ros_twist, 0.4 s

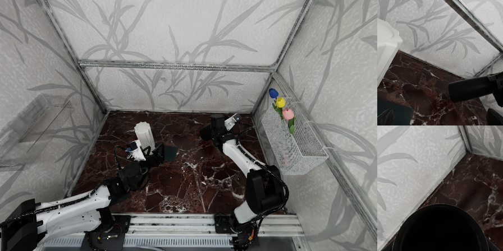R 462 -273 214, 81 -41 -42, -58 -66 -48, 74. L 280 88 244, 95 -30 -8, -19 -78 60, 93. Camera -86 -54 865, 63 -2 -78, 0 -100 3

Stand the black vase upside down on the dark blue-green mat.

right_twist: {linear: {x: -0.043, y: 0.101, z: -0.020}, angular: {x: 0.50, y: -0.20, z: 0.20}}
right_gripper: {position: 0.050}
left_twist: {linear: {x: 0.005, y: -0.095, z: 0.024}, angular: {x: -0.67, y: 0.12, z: 0.04}}
left_gripper: {position: 0.093}
